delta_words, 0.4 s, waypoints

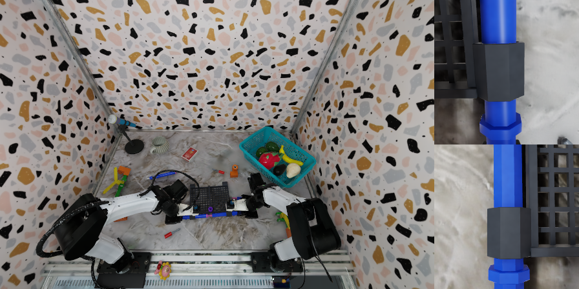R 112 867 311, -48 88 -4, -9 0 100, 16. L -160 866 289, 21 98 0, 7 -1 -100, 15. Camera 889, 1 76 64, 100 -1 0

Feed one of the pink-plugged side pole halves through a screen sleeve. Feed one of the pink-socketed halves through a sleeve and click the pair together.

R left 11 down 1 near 1 tipaway 0 close 16 L right 6 down 1 away 1 ccw 1 close 15
